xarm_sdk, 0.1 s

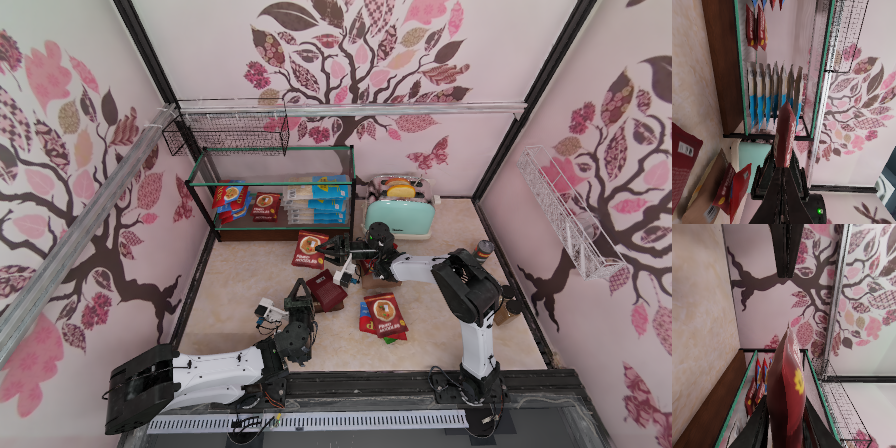R 334 108 204, -1 100 0, -1 0 100, 27. L 230 159 203, 100 5 0, 0 4 100, 0. Camera -123 61 883, 64 0 -77, -2 -100 -1
right.set_servo_cartesian([334.0, 107.9, 203.6, 90.0, 0.7, -179.2])
right.set_gripper_position(246)
left.set_servo_cartesian([229.8, 158.9, 203.3, 90.0, 2.5, 92.8])
left.set_gripper_position(0)

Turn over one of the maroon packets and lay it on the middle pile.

right.set_servo_cartesian([336.1, 108.7, 203.2, 89.6, 0.1, -179.8])
right.set_gripper_position(225)
left.set_servo_cartesian([237.1, 154.9, 203.5, 90.0, 1.1, 93.0])
